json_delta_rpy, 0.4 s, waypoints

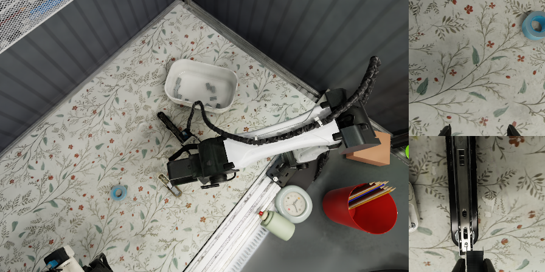R 197 -100 90, 15 -13 -98, -14 -98 11, 12. L 245 295 129, 48 -10 -87, -21 -98 0, 47. Camera 139 -8 760, 18 -21 -96, -76 -65 0

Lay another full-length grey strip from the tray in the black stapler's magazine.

{"right": {"position": {"x": -1.3, "y": 1.2, "z": -3.8}, "rotation": {"roll": 0.2, "pitch": -0.1, "yaw": -0.8}, "grip": 0.09}, "left": {"position": {"x": -0.2, "y": 0.0, "z": -0.2}, "rotation": {"roll": -0.1, "pitch": 0.1, "yaw": 0.0}, "grip": 0.50}}
